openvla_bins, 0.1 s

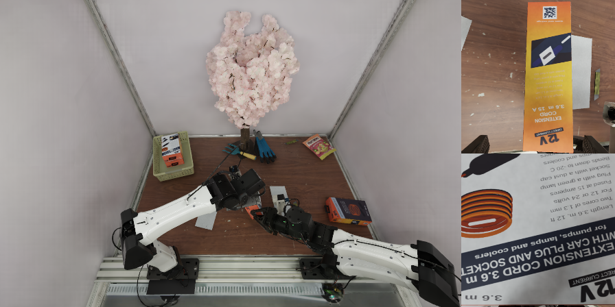R 98 245 738, -79 -9 61, 39 70 60, 39. L 53 171 709, 26 24 93, 94 -27 -20, 77. Camera 887, -2 -64 -77

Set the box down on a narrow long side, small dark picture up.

128 128 128 128 128 128 99 130 129 128 128 128 128 215
